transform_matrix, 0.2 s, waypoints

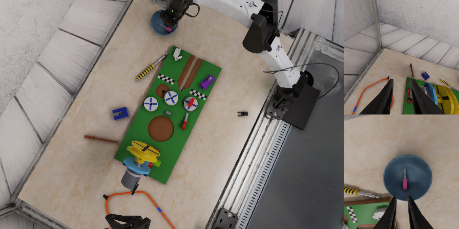R 542 -341 84, 25 2 -97, -15 -99 -6, 24. L 360 318 315, 91 9 -41, 20 -96 22, 33. Camera 318 72 845, 6 -12 -99, -89 -46 0
right matrix: 0.956 -0.151 0.253 0.542 -0.160 -0.987 0.018 -0.341 0.247 -0.058 -0.967 0.084; gripper: 0.024
left matrix: 0.371 0.198 0.907 0.360 0.281 -0.955 0.094 0.318 0.885 0.220 -0.410 0.315; gripper: 0.033

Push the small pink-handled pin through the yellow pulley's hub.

right matrix: 0.962 -0.152 0.229 0.540 -0.159 -0.987 0.014 -0.345 0.224 -0.050 -0.973 0.076; gripper: 0.023
